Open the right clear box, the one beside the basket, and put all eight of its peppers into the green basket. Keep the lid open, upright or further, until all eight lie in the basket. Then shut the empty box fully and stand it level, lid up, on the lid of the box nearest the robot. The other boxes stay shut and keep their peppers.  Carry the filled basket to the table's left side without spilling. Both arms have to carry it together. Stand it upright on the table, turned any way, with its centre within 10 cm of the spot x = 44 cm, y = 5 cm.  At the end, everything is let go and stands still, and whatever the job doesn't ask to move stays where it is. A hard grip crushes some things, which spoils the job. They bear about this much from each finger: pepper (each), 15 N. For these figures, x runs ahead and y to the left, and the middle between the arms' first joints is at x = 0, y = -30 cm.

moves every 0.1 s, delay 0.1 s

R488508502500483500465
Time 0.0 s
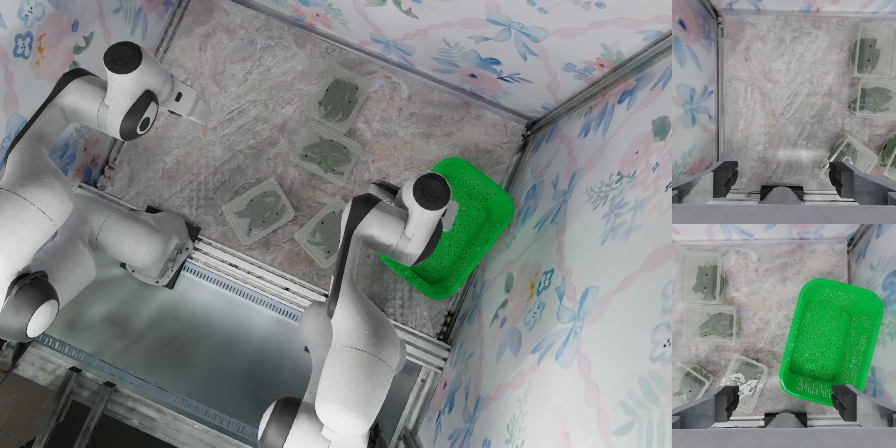C587 R542779278499600499591500459079e496694173 L403781339500600497592499461078e356694235

R476516504500466500466
R465524505501451500482
R460531504501445500500
R459534502500443500506
R461535501500442499500
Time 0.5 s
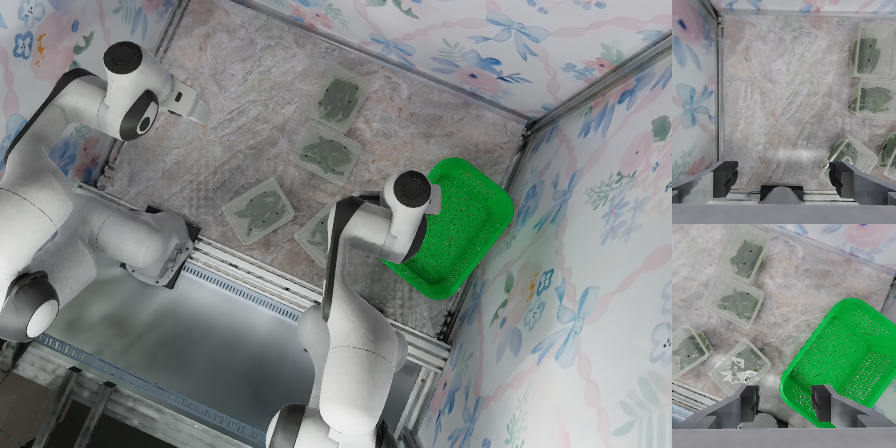C587 R530785281499600500599501512044e501694172 L403781339500600497592499461078e356694235

R463534502500442499500
R464534503500441498500
R465535504496442499500
R465536505492443499500
R466536505483445499500
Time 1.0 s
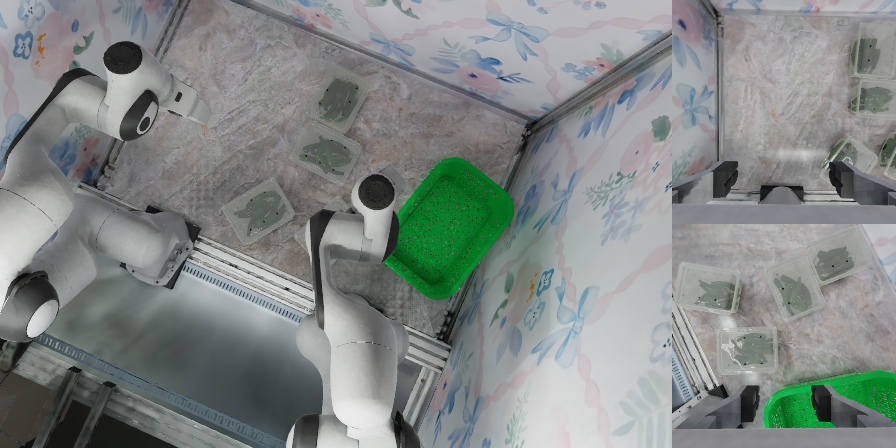C587 R515794281499600500566501576044e509693175 L403781339500600497592499461078e356694235

R467536507476447498500
R469534509471448497500
R470533512467449496500
R470533515466449495500
R469533515466448494500
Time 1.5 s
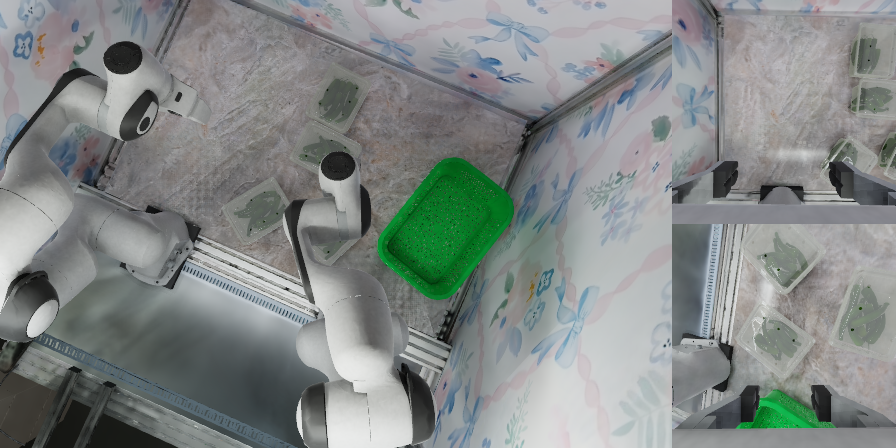C587 R502803280509596473506526596044e511689195 L403781339500600497592499461078e356694235

R468534515466448494500
R468534514466448494500
R472536513469452494500
R476539513471456495500
R483545511479470496500
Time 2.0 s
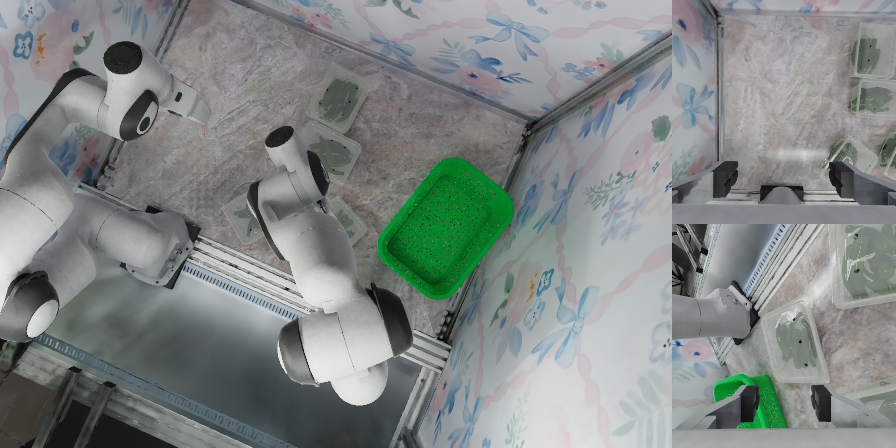C587 R490813283538581455455559567044e502691222 L403781339500600497592499461078e356694235

R490549509487483497500
R497553507492492497500
R501556507496495498500
R502542506497496499500
R503528506498498498500
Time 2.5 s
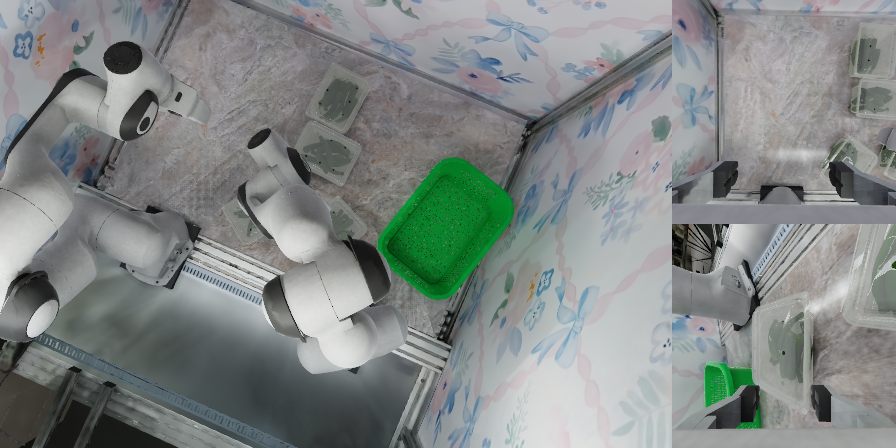C587 R487830284545575453447566554044e496697238 L403781339500600497592499461078e356694235

R503515506
R503507507
R504504506
R504504505
R504505503
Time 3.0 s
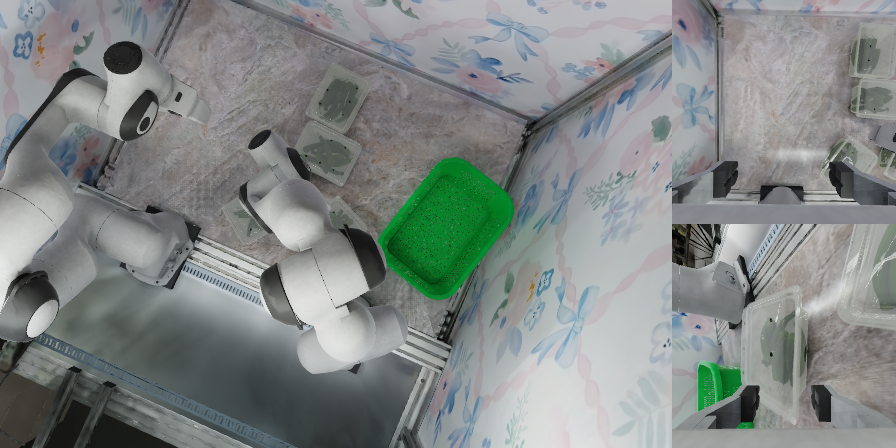C587 R487832285546575453447566553044e495699242 L403781339500600497592499461078e356694235

R503505502
R501505501
R500503500
hold
hold
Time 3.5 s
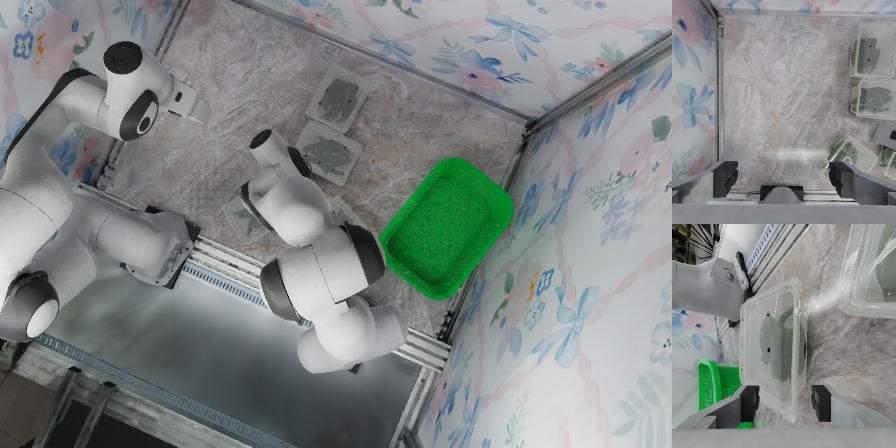C587 R488834285547574452448567553044e494700243 L403781339500600497592499461078e356694235

R499498500
R499498499
R499498499
R500498499
R500498499
R500498499
R500498499
R500498499
R504504495
R508510491
R511514488
R512518486
R510518487
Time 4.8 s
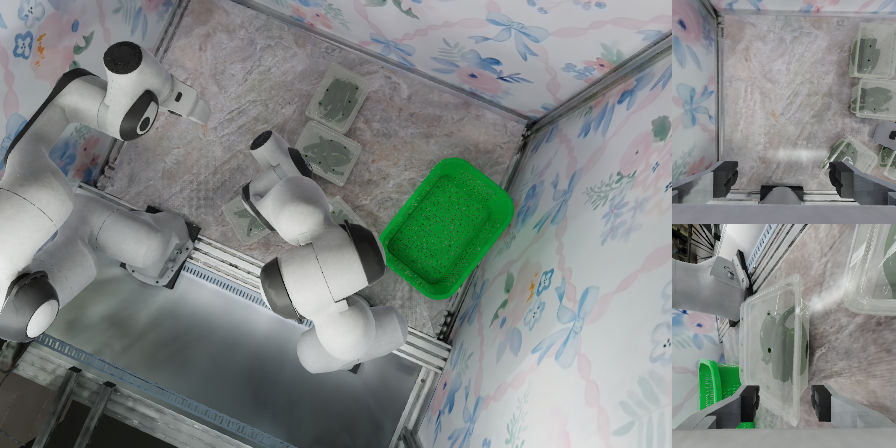C587 R490835284548573452449568552044e494700244 L403781339500600497592499461078e356694235

R508517489
R505514493
R503511495
R503509497
R502508497
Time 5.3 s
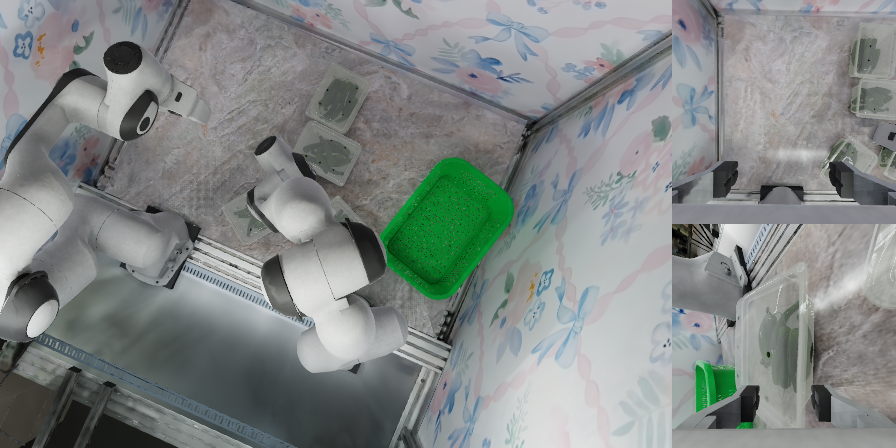C587 R491838282548573452449568552044e495701245 L403781339500600497592499461078e356694235

R502508497501501502495
R502508497501501502495
R503507497501501501494
R503505497500501500494
R502502499500501500495
